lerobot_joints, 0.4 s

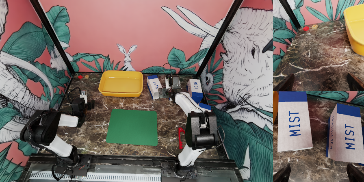R joints 8 99 71 -21 3 -5, 464 -247 142, 65 3 -76, 16 -98 9, 95. L joints -1 91 23 45 -17 8, 385 342 88, 88 27 -40, 19 -96 -23, 95. Camera -106 -73 878, 60 5 -80, 8 -100 0
{"right_j1.pos": 8.0, "right_j2.pos": 99.3, "right_j3.pos": 71.0, "right_j4.pos": -20.9, "right_j5.pos": 2.9, "right_j6.pos": -4.7, "right_grip.pos": 100, "left_j1.pos": -0.7, "left_j2.pos": 91.5, "left_j3.pos": 22.5, "left_j4.pos": 45.2, "left_j5.pos": -17.0, "left_j6.pos": 7.8, "left_grip.pos": 100}

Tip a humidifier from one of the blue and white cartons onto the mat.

{"right_j1.pos": 10.4, "right_j2.pos": 112.6, "right_j3.pos": 94.7, "right_j4.pos": -44.3, "right_j5.pos": -0.1, "right_j6.pos": -4.9, "right_grip.pos": 100, "left_j1.pos": -0.7, "left_j2.pos": 91.5, "left_j3.pos": 22.5, "left_j4.pos": 45.2, "left_j5.pos": -17.0, "left_j6.pos": 7.8, "left_grip.pos": 100}
